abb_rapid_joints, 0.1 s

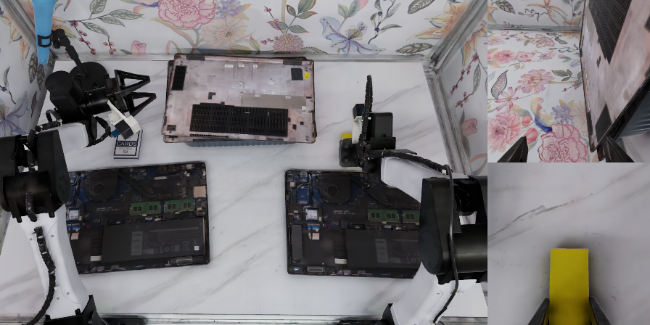R joints 3 111 58 -3 0 0, 447 -281 17, 57 3 -82, 5 -100 1, 29. L joints 10 142 89 54 82 87, 542 232 137, 32 -95 0, -1 0 -100, 63. Camera 1 -5 862, 43 0 -90, 1 -100 0
T_ROB_R: MoveAbsJ [3.3,110.9,58.3,-3.3,0.4,-0.2], vmax, fine, tool0;
T_ROB_R: g_MoveTo 28.5;
T_ROB_L: MoveAbsJ [9.5,141.6,88.9,54.1,81.7,87.5], vmax, fine, tool0;
T_ROB_L: g_MoveTo 62.9;

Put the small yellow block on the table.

T_ROB_R: g_MoveTo 48.5;
T_ROB_L: g_MoveTo 62.2;
